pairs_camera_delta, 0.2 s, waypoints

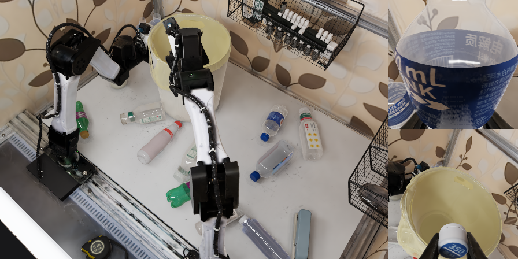R -27 -224 1005, -11 -51 86, 91 -40 -12, 28. L -144 -335 1358, 57 -59 57, 81 52 -28, 58. Camera 1065, 0 -57 -82

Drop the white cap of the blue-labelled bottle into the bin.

R: position x=+4 y=-23 z=+16 rotation rx=+3.8 ry=-1.5 rz=+2.3 grip=-28 | L: position x=+8 y=-8 z=+30 rotation rx=-0.4 ry=-1.8 rz=-4.3 grip=-40
